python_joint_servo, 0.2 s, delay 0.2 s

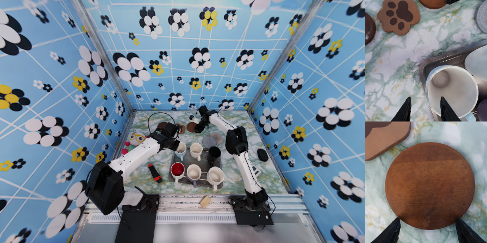R joints 22 149 131 -55 -11 -34, 514 -57 23, 19 28 -94, 84 -54 1, 71. L joints -31 85 61 -39 -3 -4, 308 129 136, 40 -19 -89, -44 -90 0, 39. Camera -46 67 798, 64 1 -77, 0 -100 -1
right.servo_j([0.392, 2.592, 2.294, -0.967, -0.195, -0.592])
right.gripper.move(0.071)
left.servo_j([-0.538, 1.477, 1.067, -0.686, -0.046, -0.069])
left.gripper.move(0.039)

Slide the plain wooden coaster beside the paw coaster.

right.servo_j([0.391, 2.607, 2.304, -0.977, -0.201, -0.590])
right.gripper.move(0.070)
left.servo_j([-0.538, 1.475, 1.067, -0.686, -0.046, -0.069])
left.gripper.move(0.037)
